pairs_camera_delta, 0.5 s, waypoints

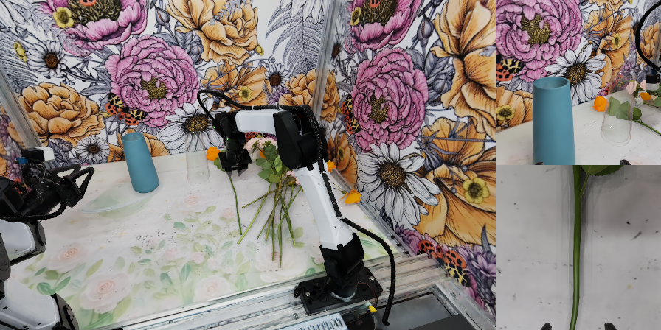R -50 32 929, -7 67 74, 96 -17 24, 32. L -425 14 660, 36 -59 72, 93 19 -31, 45. Camera 633, 0 -82 -57

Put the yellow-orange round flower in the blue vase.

R: position x=-8 y=+39 z=+45 rotation rx=+0.1 ry=+0.0 rz=+0.6 grip=-1 | L: position x=+0 y=+0 z=+0 grip=-1
